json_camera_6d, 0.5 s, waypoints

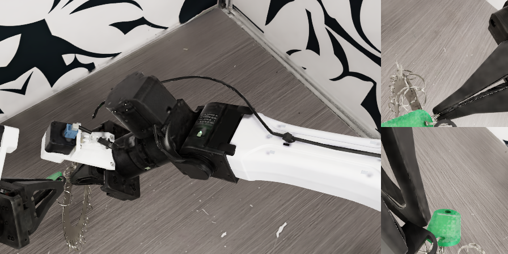R -165 76 575, -83 36 43, -11 -86 50, 2. L -196 85 535, 52 -25 82, 85 9 -51, 17. Camera 753, 0 -50 -86
{"right": {"position": [-0.165, 0.076, 0.575], "rotation": [-0.546, -0.368, -0.753, -0.114, -0.857, 0.502], "gripper": 0.002}, "left": {"position": [-0.196, 0.085, 0.535], "rotation": [-0.052, -0.963, -0.263, 0.854, 0.094, -0.512], "gripper": 0.017}}

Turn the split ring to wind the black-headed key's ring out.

{"right": {"position": [-0.177, 0.069, 0.563], "rotation": [-0.242, -0.497, -0.833, 0.000, -0.859, 0.512], "gripper": 0.000}, "left": {"position": [-0.210, 0.083, 0.520], "rotation": [-0.043, -0.956, -0.291, 0.913, 0.080, -0.399], "gripper": 0.001}}
